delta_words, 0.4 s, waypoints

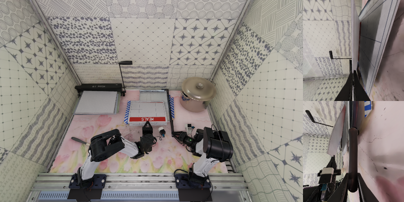R 168 844 396, -79 27 56, 31 95 -2, 22. L -16 783 448, 0 8 100, -1 100 -8, 2. Camera 888, 1 77 64, 100 -1 0

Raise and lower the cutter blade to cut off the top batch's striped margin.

R left 1 near 1 tipaway 0 close 4 L left 3 up 28 away 2 tipaway 2 ccw 1 tipright 1 close 2
